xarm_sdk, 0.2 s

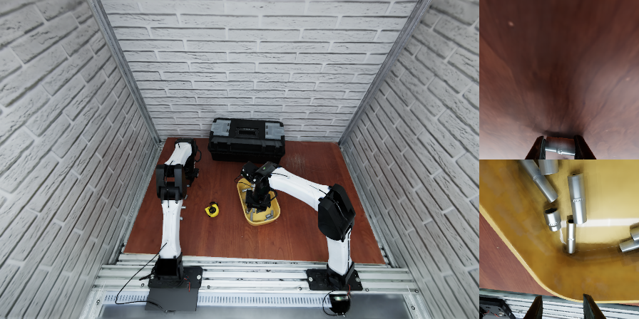R 245 2 101, -17 18 -97, -11 -98 -16, 33. L 424 338 16, -29 16 -94, -3 -99 -16, 26. Camera -113 66 891, 63 0 -78, 1 -100 1
right.set_servo_cartesian([244.6, 2.3, 101.5, -170.5, 11.0, -4.8])
right.set_gripper_position(298)
left.set_servo_cartesian([423.9, 337.8, 16.5, -170.6, 16.8, 0.7])
left.set_gripper_position(233)

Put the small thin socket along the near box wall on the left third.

right.set_servo_cartesian([241.5, 3.8, 71.9, -170.7, 6.6, -4.3])
right.set_gripper_position(194)
left.set_servo_cartesian([424.2, 336.5, 17.5, -170.9, 16.4, 0.7])
left.set_gripper_position(325)
